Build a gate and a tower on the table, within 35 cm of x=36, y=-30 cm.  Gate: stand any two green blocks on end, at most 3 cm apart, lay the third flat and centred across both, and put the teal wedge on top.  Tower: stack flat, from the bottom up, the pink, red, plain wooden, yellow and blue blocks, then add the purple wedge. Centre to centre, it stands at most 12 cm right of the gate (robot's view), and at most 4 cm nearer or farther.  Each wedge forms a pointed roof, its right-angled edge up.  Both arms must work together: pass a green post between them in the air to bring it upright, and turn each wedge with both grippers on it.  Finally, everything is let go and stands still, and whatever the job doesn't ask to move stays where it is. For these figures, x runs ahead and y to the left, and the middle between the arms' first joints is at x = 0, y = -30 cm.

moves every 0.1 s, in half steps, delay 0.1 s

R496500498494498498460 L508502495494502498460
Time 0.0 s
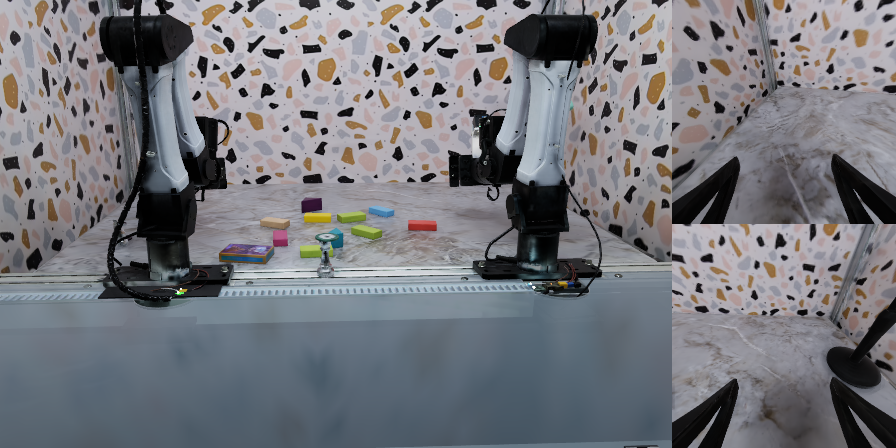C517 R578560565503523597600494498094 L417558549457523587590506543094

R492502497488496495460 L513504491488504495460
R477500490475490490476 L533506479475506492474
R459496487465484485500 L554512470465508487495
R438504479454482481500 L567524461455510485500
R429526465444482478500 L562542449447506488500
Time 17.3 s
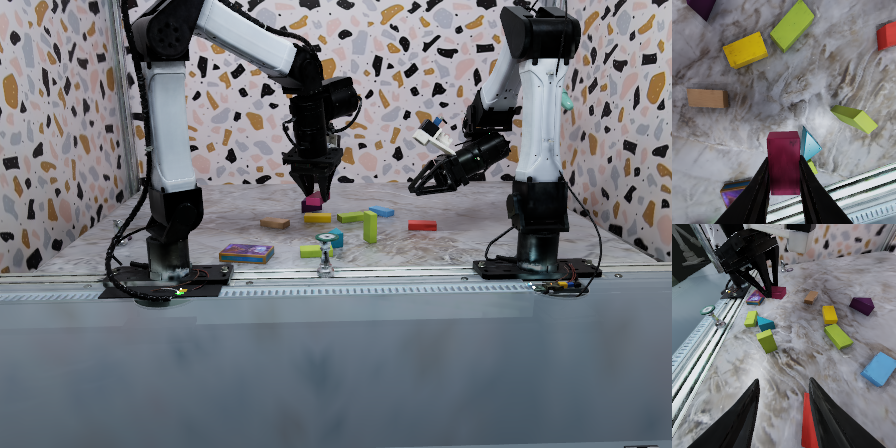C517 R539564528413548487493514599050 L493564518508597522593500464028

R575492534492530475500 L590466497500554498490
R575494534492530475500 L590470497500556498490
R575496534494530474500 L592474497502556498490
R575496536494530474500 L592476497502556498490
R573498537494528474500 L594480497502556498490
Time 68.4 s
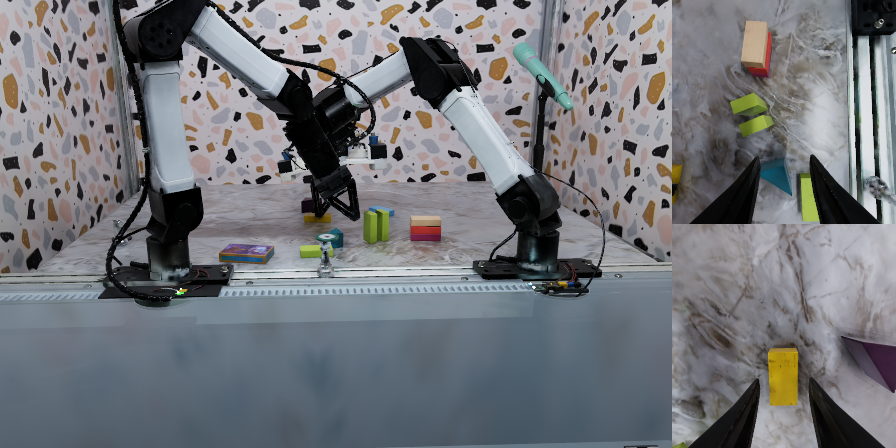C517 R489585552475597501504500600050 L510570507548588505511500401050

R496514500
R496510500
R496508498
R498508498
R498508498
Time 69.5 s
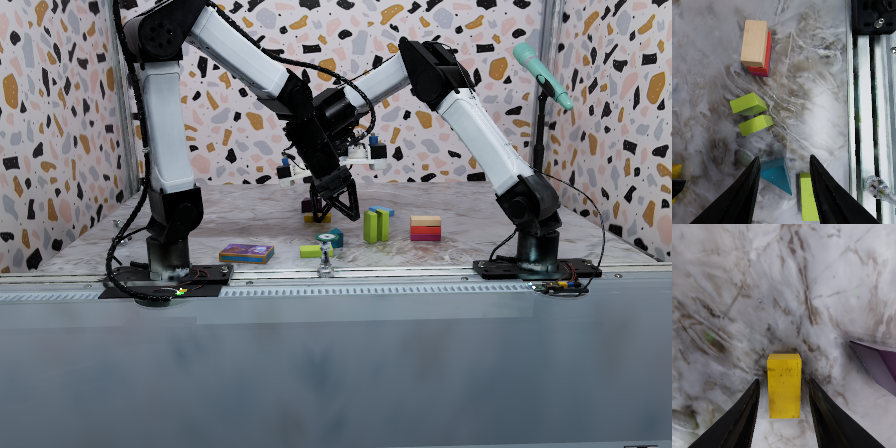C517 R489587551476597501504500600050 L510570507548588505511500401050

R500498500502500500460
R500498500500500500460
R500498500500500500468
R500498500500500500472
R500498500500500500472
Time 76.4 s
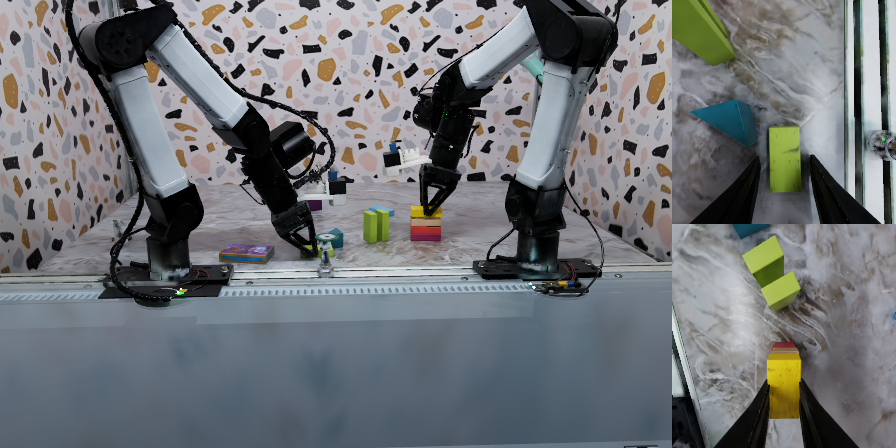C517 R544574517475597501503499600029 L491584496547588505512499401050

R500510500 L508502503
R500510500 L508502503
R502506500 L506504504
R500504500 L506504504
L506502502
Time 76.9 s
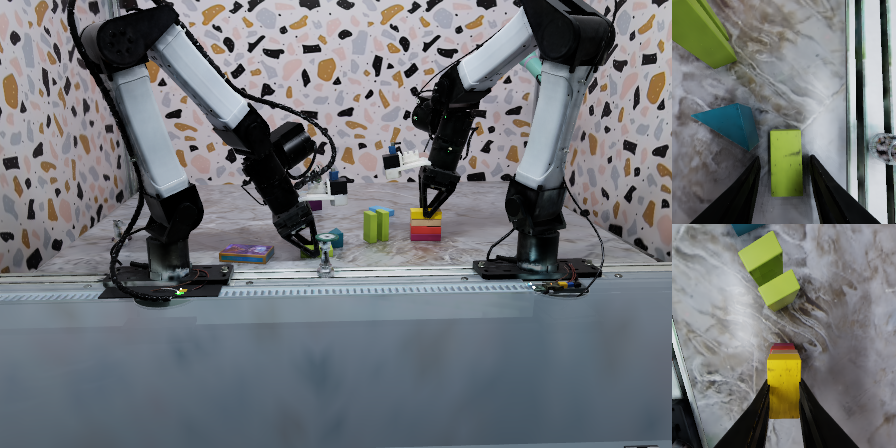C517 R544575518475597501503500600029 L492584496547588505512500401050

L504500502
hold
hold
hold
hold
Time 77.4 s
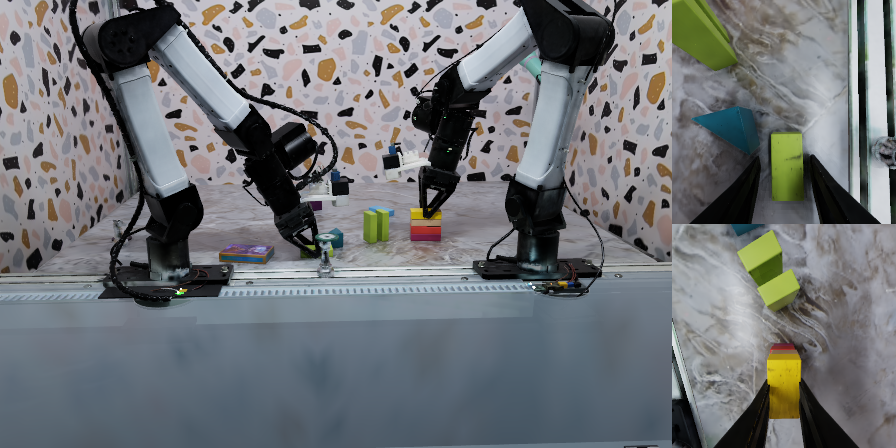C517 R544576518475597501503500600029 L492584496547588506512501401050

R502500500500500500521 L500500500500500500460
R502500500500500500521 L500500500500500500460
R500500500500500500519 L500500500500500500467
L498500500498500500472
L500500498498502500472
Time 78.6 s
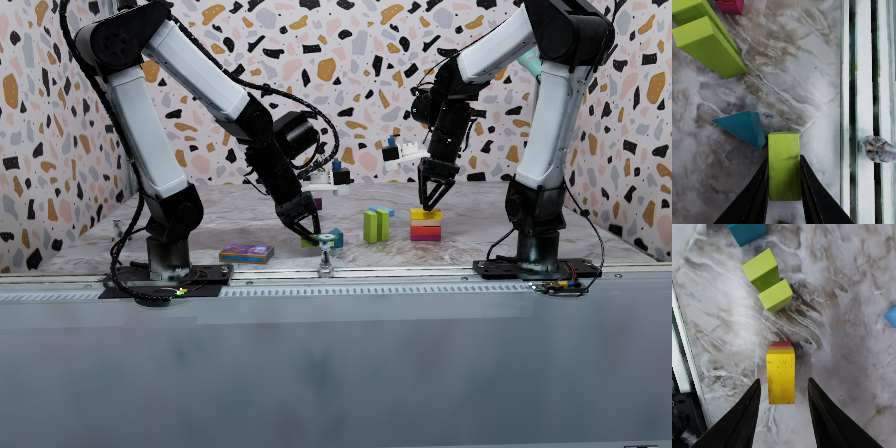C517 R543570520475597501505500600048 L493577498548588507513501401029

R479474570498538498500 L536432525496484504490
R478488576496540496500 L538442531496482506490
R476490582500542496500 L543450537496480506490
R475488590504542498500 L549452542496480504490
R473490592506542500500 L554458546498480502490
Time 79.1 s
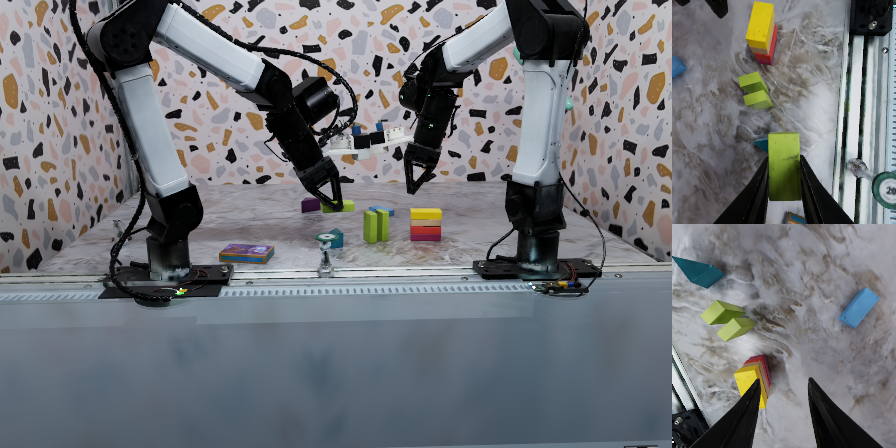C517 R538566533476597504525502597048 L503564504547587511521501402029

R473494594506542500500 L558464548498478502490
R471498596506542500500 L560476548500478502490
R471502596506542500500 L562484549500478502490
R473504594506542500500 L552496544500478500490
R476504584506538500500 L541504537502480500490
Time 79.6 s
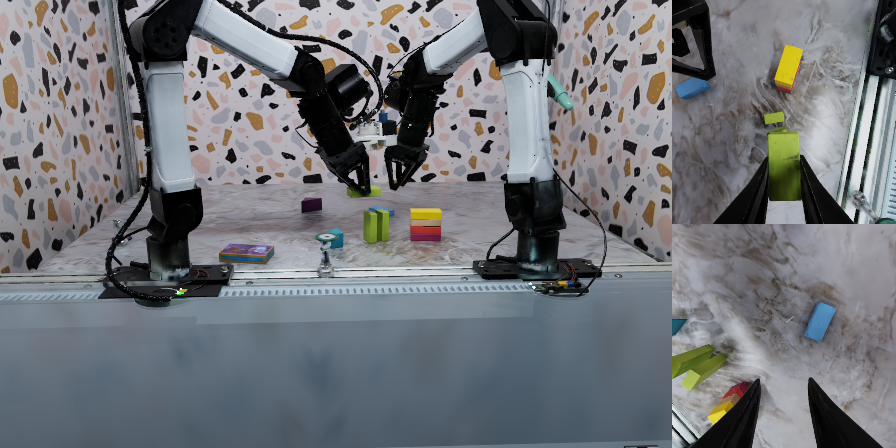C517 R532568548479597508546503589048 L515560513545588515532499405029

R483500567508530499500 L528502528504484498490
R486502557508528499500 L526500524506486496490
R490502551506526500500 L524498522506486494490
R488502549506524500500 L524498520506486494490
R491500541508518499500 L521494518506490494490
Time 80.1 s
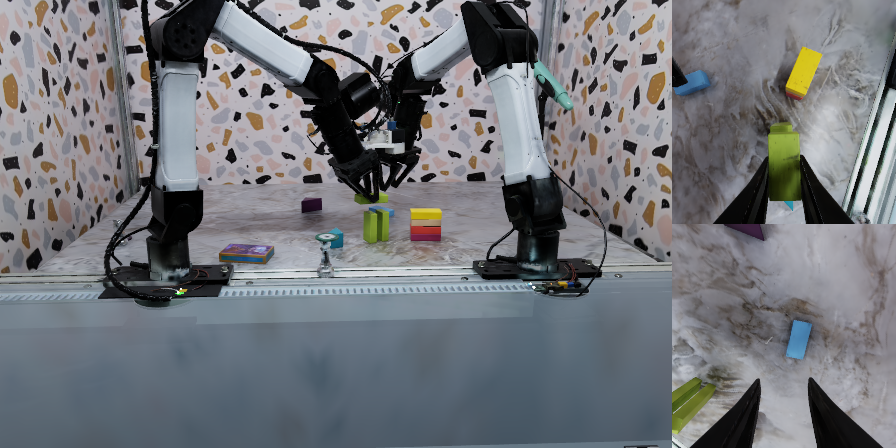C517 R528571558481597511560502580048 L518564516541589517540499409029

R495500535508518499500 L517494515506492496490
R494500533508518499500 L515494513506494496490
R492502533508520499500 L513496511506494496490
R492504533508518499500 L513496511506496496490
R492504531508520499500 L509496509506496496490
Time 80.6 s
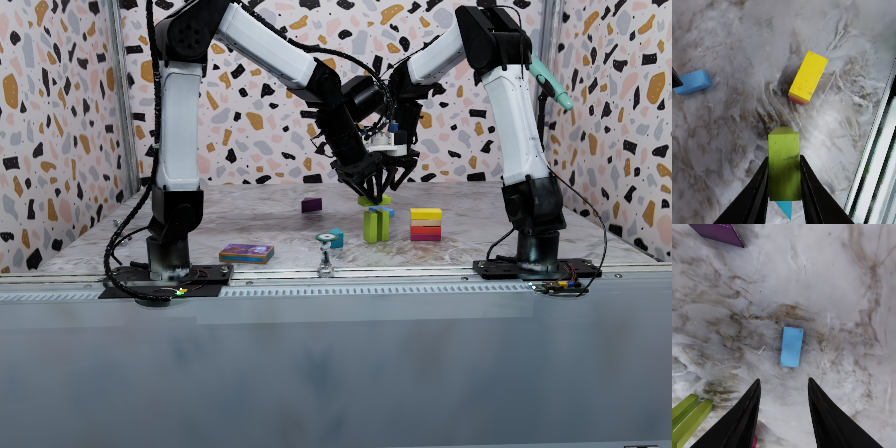C517 R528573561482598513567502574048 L520565517542589519544499410029

R492504529508520499500 L507498508
R492500525508516499500 L506498506
R492498521508510499500 L504500504
R491494519508506499500 L502500504
R493494517506504500500
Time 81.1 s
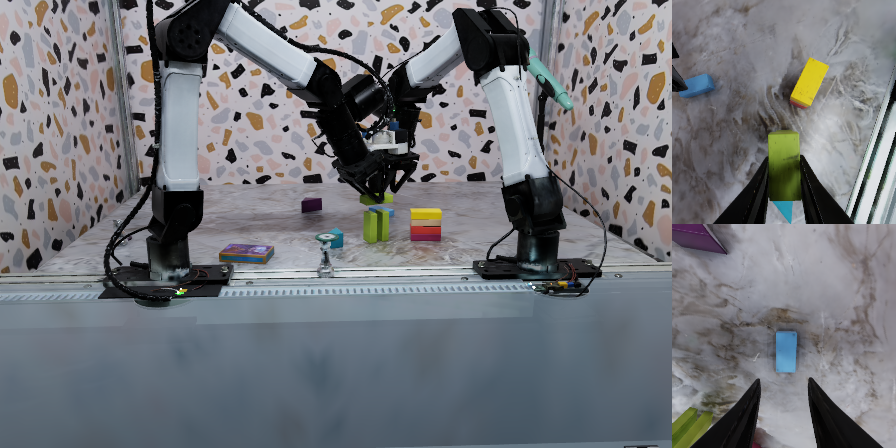C517 R528575563484598515573502568048 L521565518543588521545499411029

R493494515506502500500
R493496515506502500500
R493494515506502500500
R493494513
R497496508
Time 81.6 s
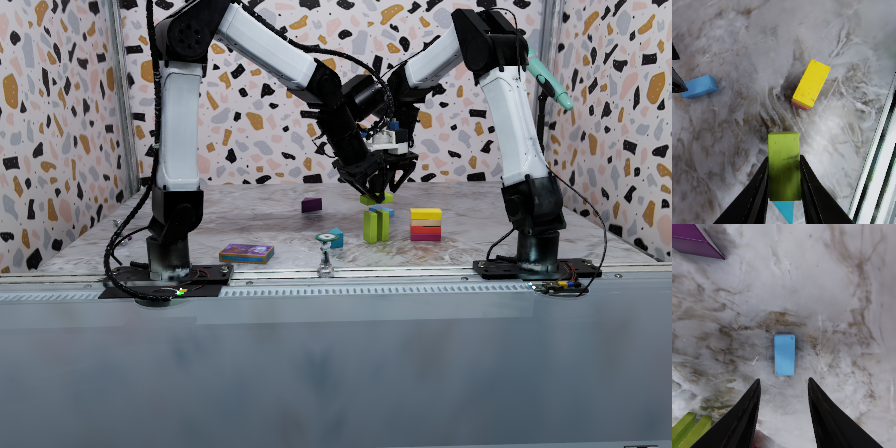C517 R527575564484597517574500568048 L521565518543588522545500411028

hold
hold
hold
hold
R498518500 L500510498
R496534500 L500518498498500500490
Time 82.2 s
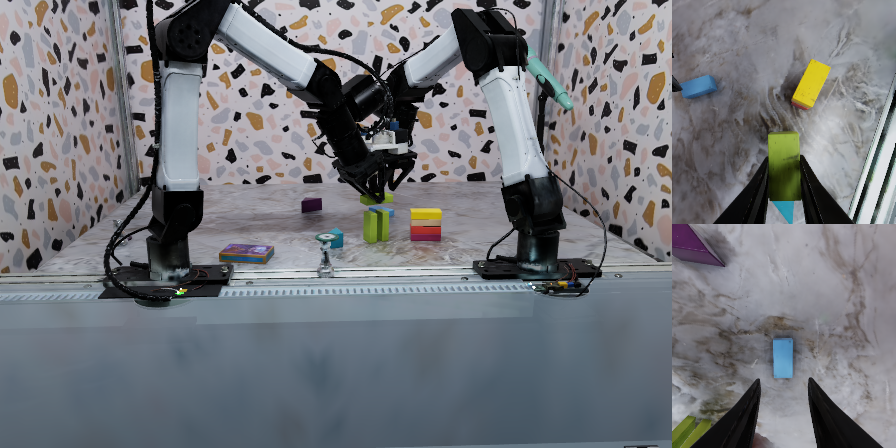C517 R527574565484597518574499567048 L521565518543588522545500411028

R496536500 L500516498
R498542496 L502514500
R500540496 L504510502
R500540496 L504510502
R500532494 L502510502
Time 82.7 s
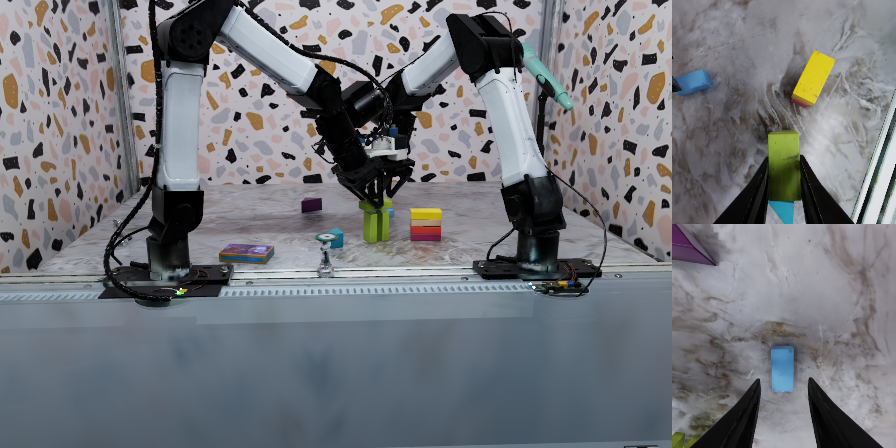C517 R526579567484597519574499567048 L520568518542588521545500411028

R502530494 L502506502
R502526494 L502504502
R502528494 L502504502
R501530492 L502504502
R503530492 L502504502
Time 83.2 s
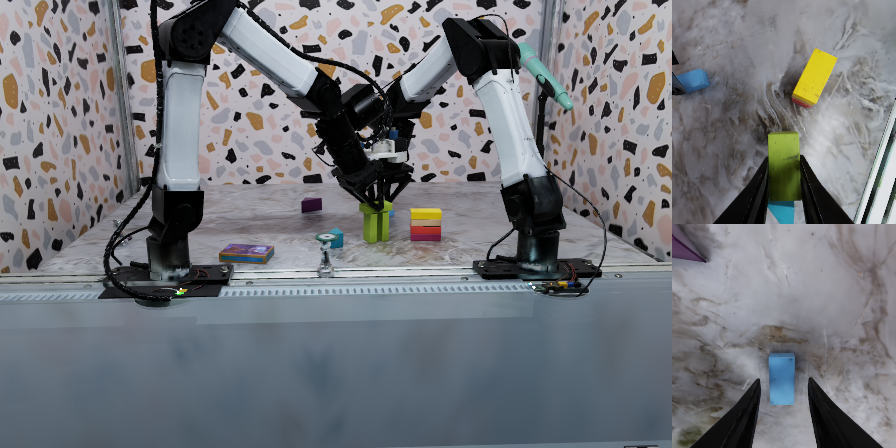C517 R525583567483597520574499567048 L520569518542588522545500411028

R503526490
R503520490
R503516490
R505514490
R505514490
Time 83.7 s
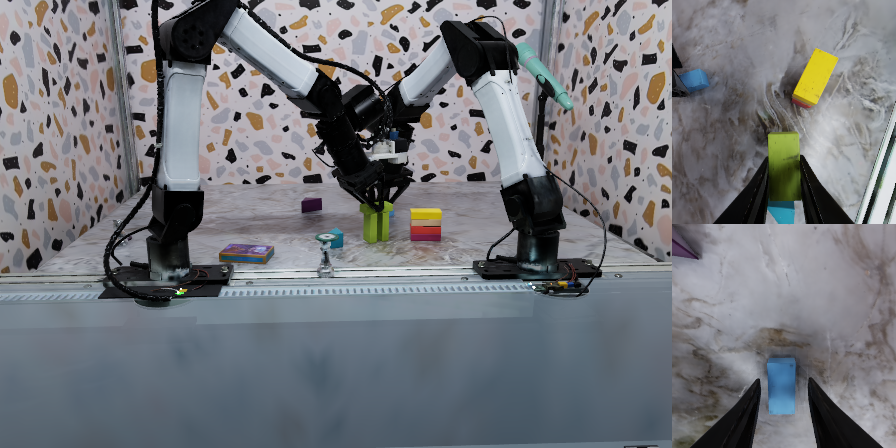C517 R525585568483597520574499567048 L521569518543588522545500411028

R505514488
R505514488
R505514490
R503508492
R502504496
hold
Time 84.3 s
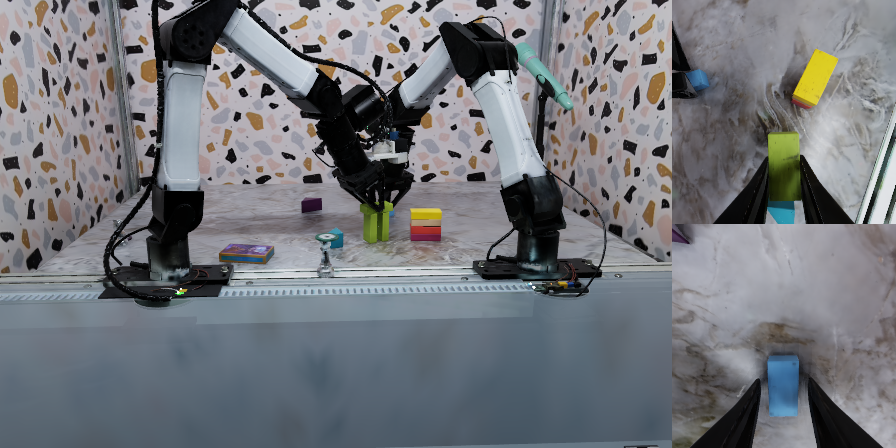C517 R526587566484597518574500567048 L521569518543588522545500411029

hold
hold
R500498500500500500460 L500500498500500502523
R500498500500500500460 L500500498500500502523
R500498500500500500471 L498500500500500502520
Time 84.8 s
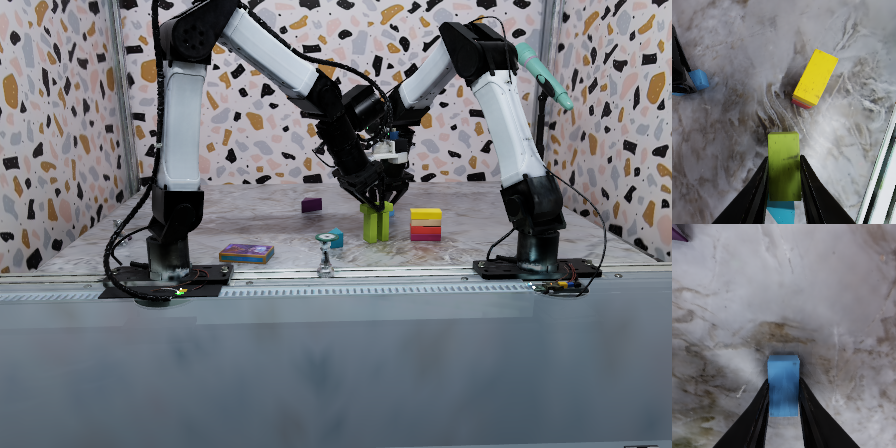C517 R526587566484597518574500567028 L521570518542588522545500411040

R500498500500500500474 L500496500
R500498500500500500474 L500494500
R500498500500500500474 L500494500
R500486500 L500482500
R500474500 L500470498
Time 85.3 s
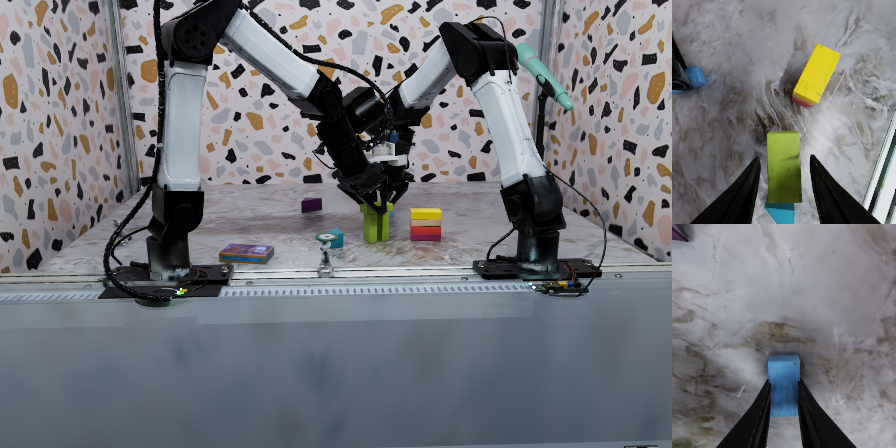C517 R526587566484597518574500567027 L520570518541589521545500411050

R502448496500498500490 L496444496502498498500
R503420492500494500490 L494420494502494496500
R506404475502486502490 L481406487502482496500
R511392461504476504490 L471404482500472498500
R518398444506466504490 L450424472498464502500
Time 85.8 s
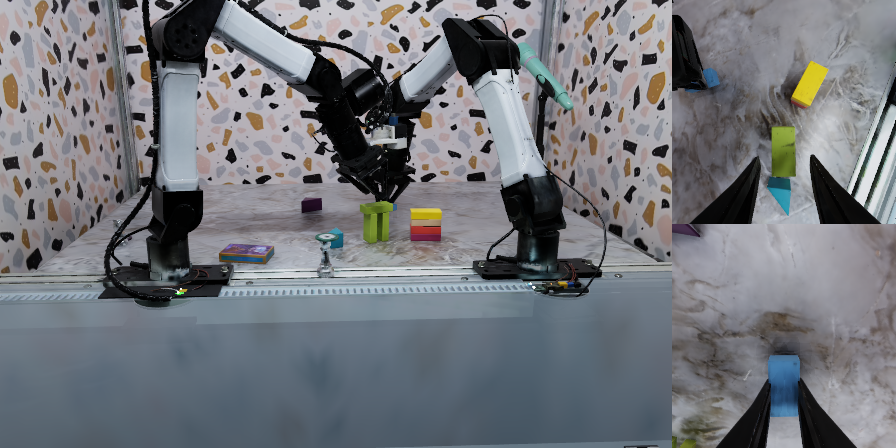C517 R527582564486598515573500569027 L520560517542588523549500413050

R521414430502460502490 L435442465496458504500
R526438416498458500490 L425476462496454504500
R527448412496456498490 L421502462496450504500
R527452410496454500490 L423540464496452506500
R527452412498452502490 L430562471496456506500
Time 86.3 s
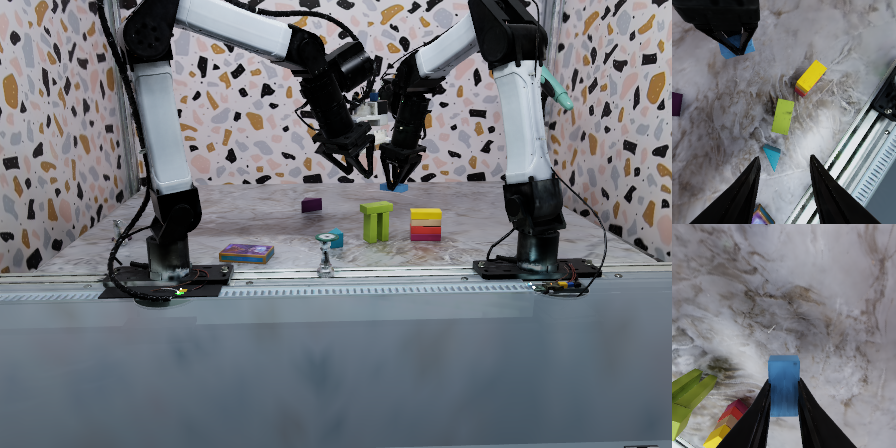C517 R532569552484598513557499582027 L510552510536588530567498426050

R527456412500452504490 L442566480498460504500
R527462410500452504490 L455562487502462500500
R527468408498452504490 L474548496504466496500
R527474408498452506490 L484542501506468494500
R527482410498452506490 L493532509505470492500
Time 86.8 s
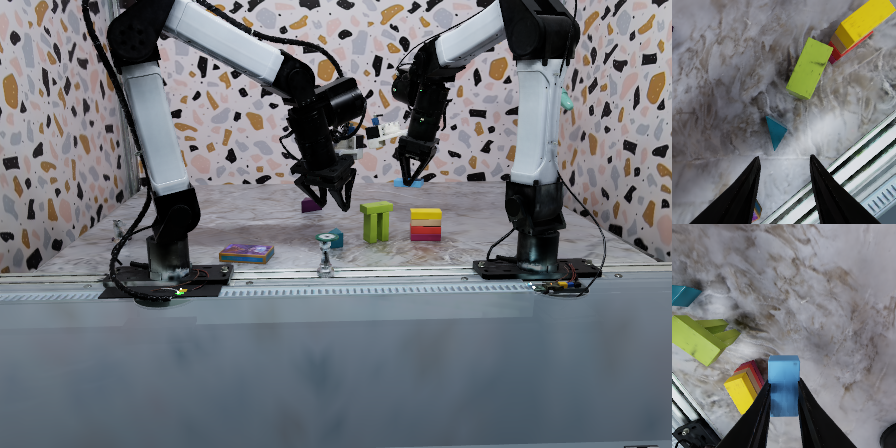C517 R538564536481598508534499594027 L499566504523592533581501442050

R524488416498456506490 L495530510506472494500
R517488437498466506490 L495524510506478496500
R512496449498470506490 L495522508504480500500
R509500455498474506490 L495518508504484500500
R509504457498478506490 L497518508504486500500
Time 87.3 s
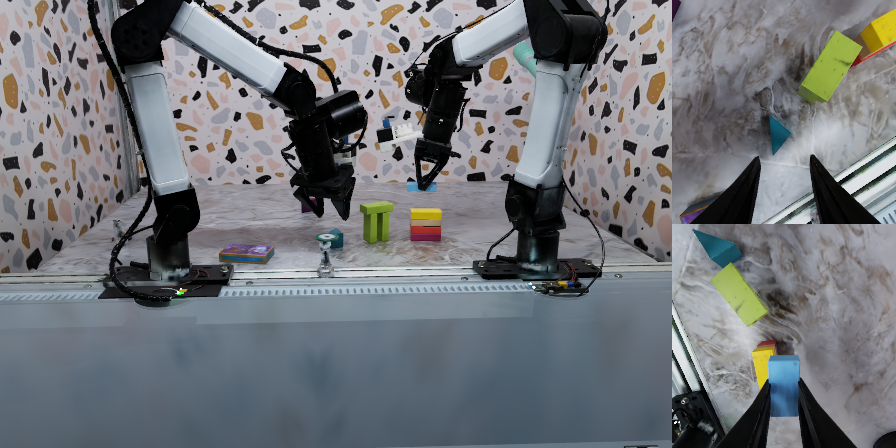C517 R543564524479598504514499599027 L499570504520591536588499453050

R504496470500484506490 L496512506504490500500
R498496478501486508490 L494510506504494502500
R497498482501488508490 L492508505504496502500
R499504482501490508490 L492508505
R497504484501492508490 L492508505
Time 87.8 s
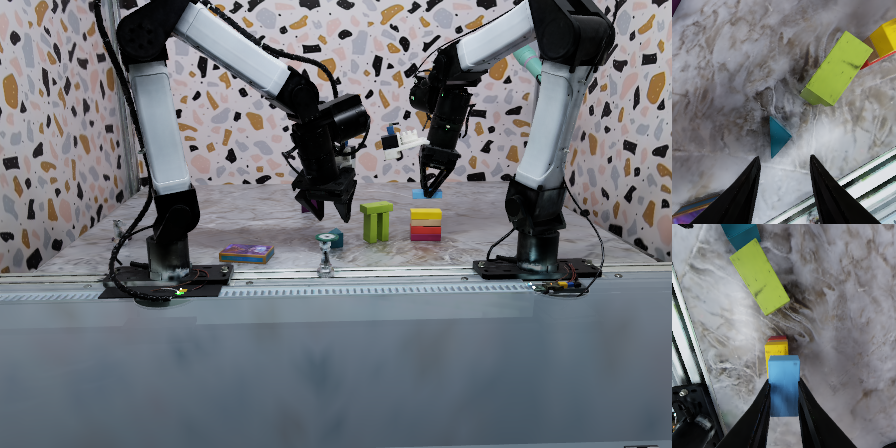C517 R545566520479598501507500600027 L499571504519591537590498457050

R495502490503492508490 L492508503
R494502494503494508490 L492506503
R492498495503494508490 L496504502
R494494494503496508490
R492490495503496508490
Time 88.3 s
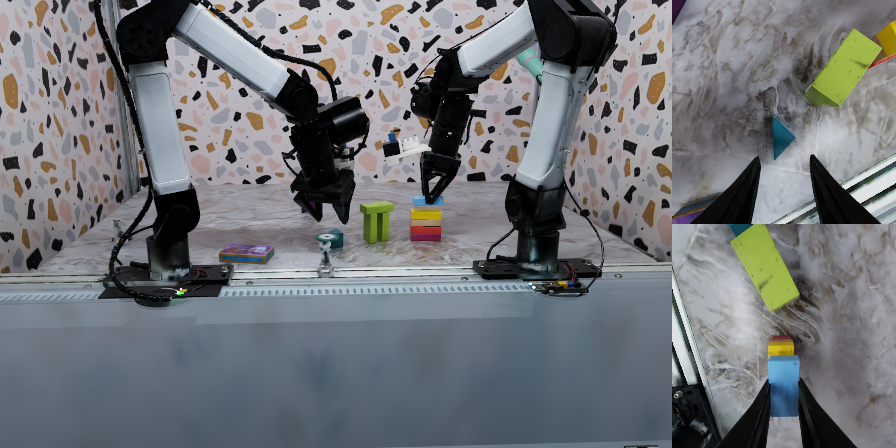C517 R545569518479598501505500600027 L498572505518590539591500458050

R494490494501496508490
R494488494501496508490
R493488492501496508490
R496490494500496506490
R498494494
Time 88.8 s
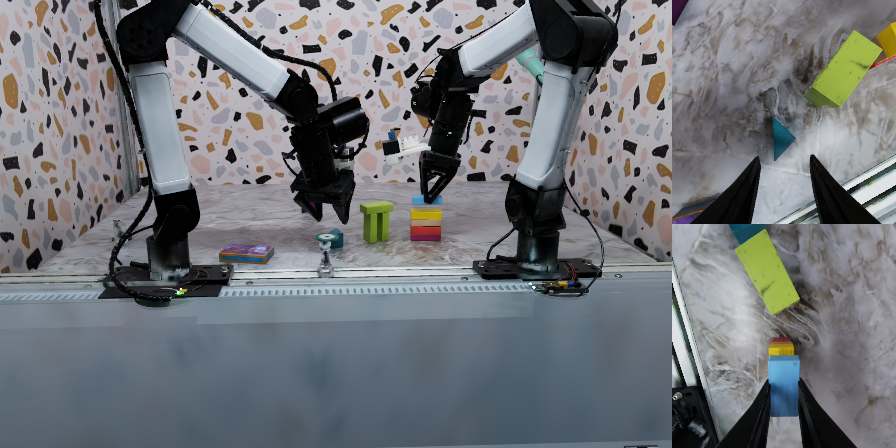C517 R544568518477597501504499600027 L498572505518590539591500458050

R500498496
hold
R504502498
R504502498
hold
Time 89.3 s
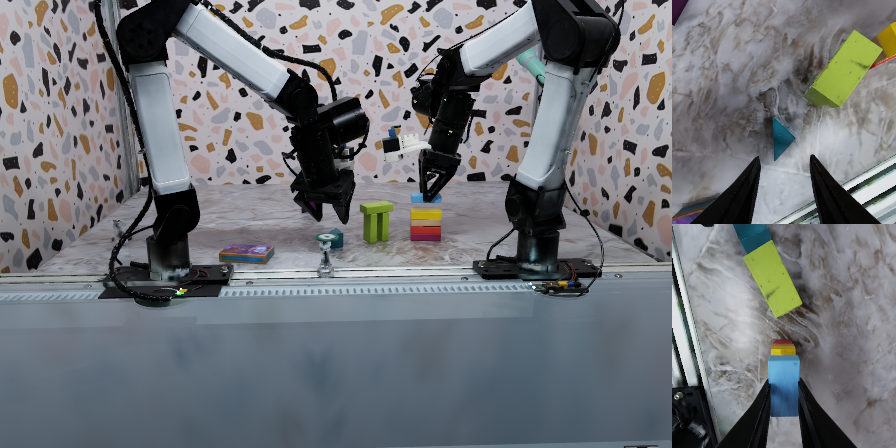C517 R544567518475597501502500600027 L498572505518590539591500458050

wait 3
R500510502 L500514502
R500518502500502498490 L502528504
R500522504 L505538508
R499522508 L509536511
R497518510 L513520513
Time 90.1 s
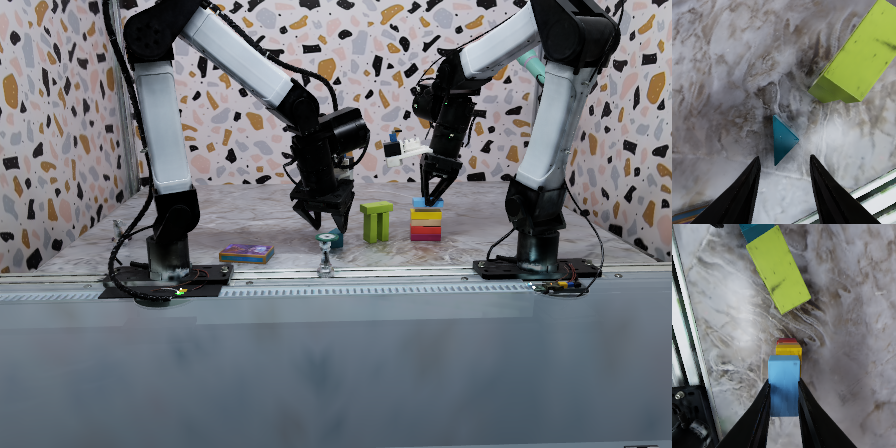C517 R544570516476597499502501600027 L498577505516591538591502458050

R497514510 L515514513
R497512510 L513512513
R497510512 L509516513
R497510510 L505514512
R497508510 L505512512
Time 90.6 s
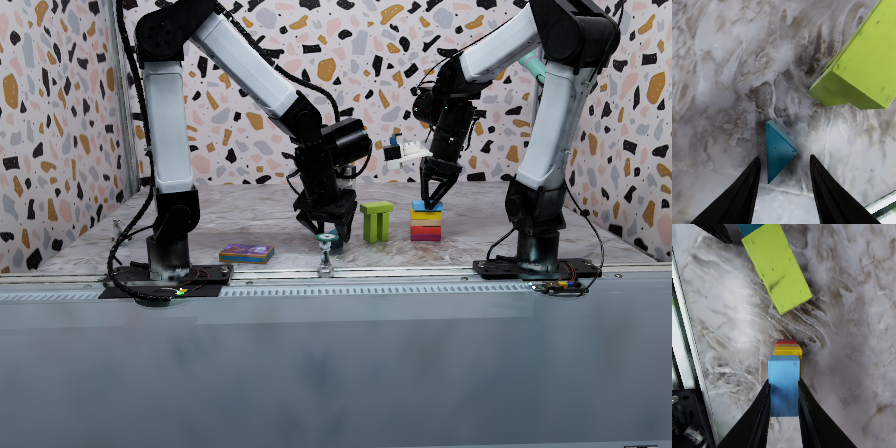C517 R544571517476597500502500600027 L499581506517590539591501458050

R499508508 L507510510
R499508508 L505510510
R499508508 L505508510
R498506506 L503506510
R500504506 L503504508
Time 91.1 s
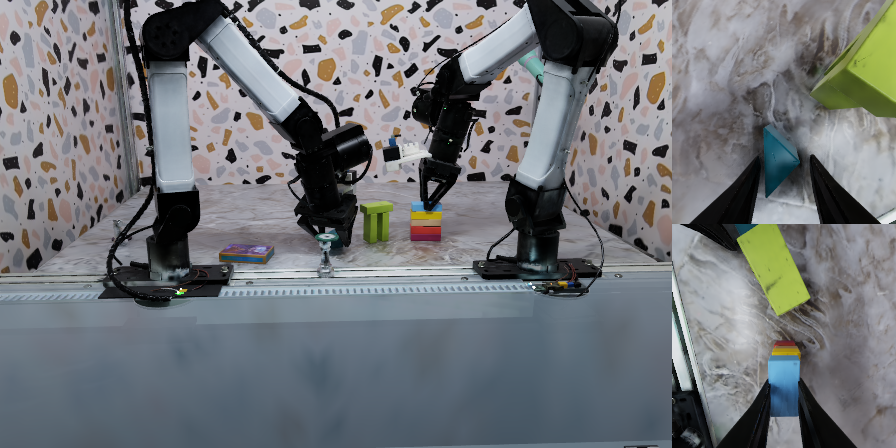C517 R544572517476597500502500600027 L499583507518590539591501458050

L502502506
L502502504
L502500504
hold
hold
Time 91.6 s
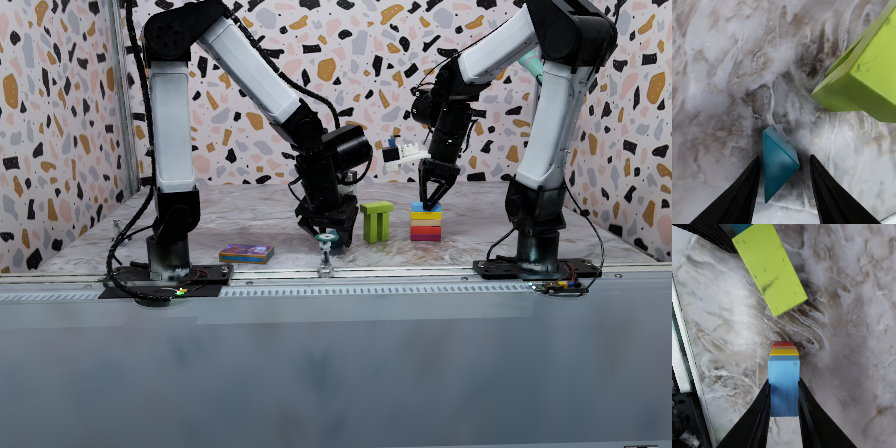C517 R544572518476597501503500600027 L500584507518590540591500458050

hold
hold
hold
hold
R502500500500500500524 L500500500500500500460
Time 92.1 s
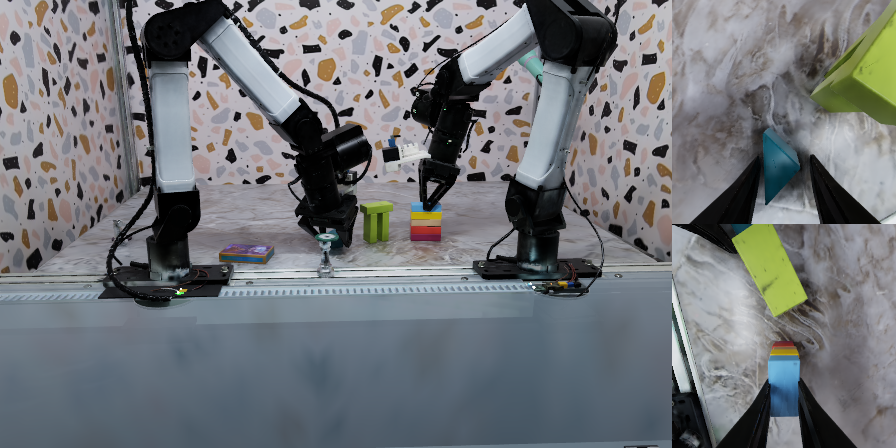C517 R544572518476597501503500600027 L500584507519590539590500457050

R502500500500500500524 L500500500500500500460
R500500500500500500521 L500500502500500500468
R498498498 L500500500500500500473
R496496498 L500500500500500500473
R498496498 L500500500500500500473
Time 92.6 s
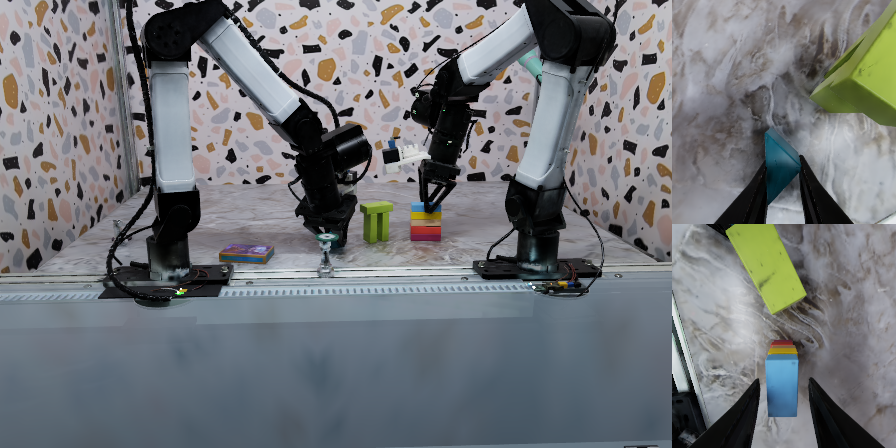C517 R544572518477597501503500600050 L500584507519590539590500457028

R498484496 L500492500
R498474496 L500482500
R500450496504496506500 L500462500
R498424500513492509500 L500442500
R494424502525486516500 L502424502
R492440501532480520500 L502416500
R492460495536476521500 L498420498500502500490
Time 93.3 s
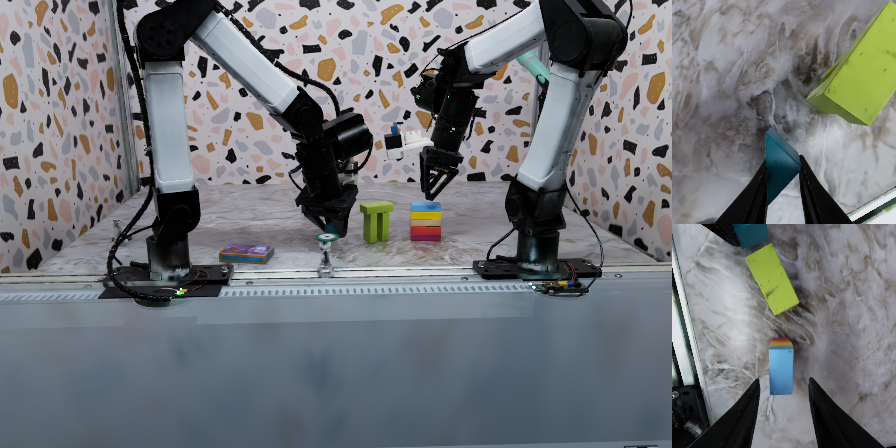C517 R544564518473596507501493600050 L500577508519590539590500457028

R489474493536474523500 L494424496498506502490
R482470497540472525500 L498426498498516504490
R476462504544470527500 L500428500500526502490
R470456504546470529500 L506432502500534502490
R470454504546470529500 L512436503500540502490
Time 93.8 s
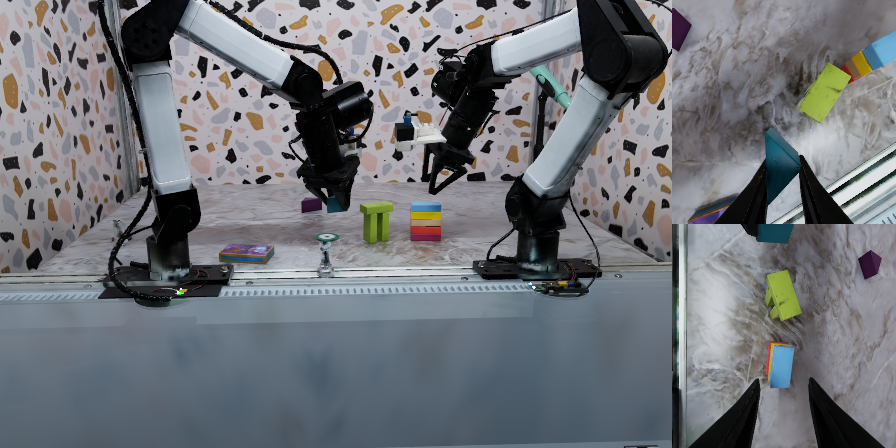C517 R544560516460589523489471595050 L502565509522590537587500451028

R470452502546470529500 L520436504500542502490
R468450502546470529500 L525436506500544500490
R468448502546470529500 L527436506500544500490
R470448502546470529500 L526440504500546500490
R470446502548470528500 L526444504500546502490
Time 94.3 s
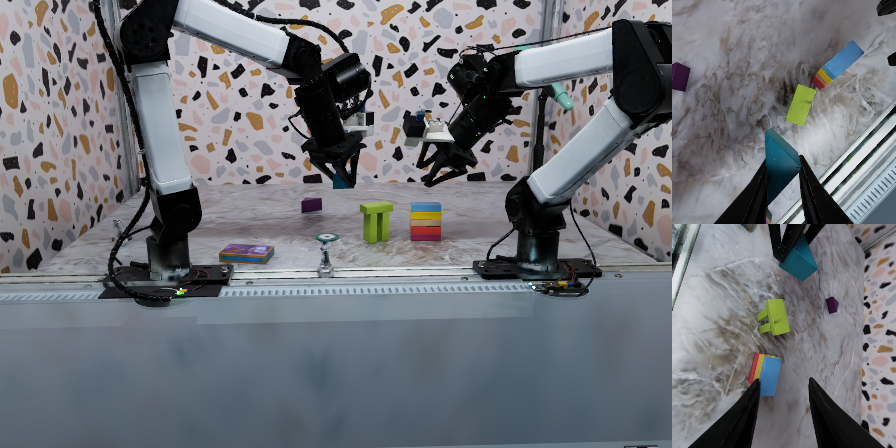C517 R541554515443574536481446582050 L506554512530590532574500432028

R470444500548470528500 L526448502498546502490
R470442498550470528500 L526448502498546502490
R470440498550470528500 L526448502498546502490
R470440496550470528500 L524450498498544500490
R471436494552468528500 L522454496498542500490
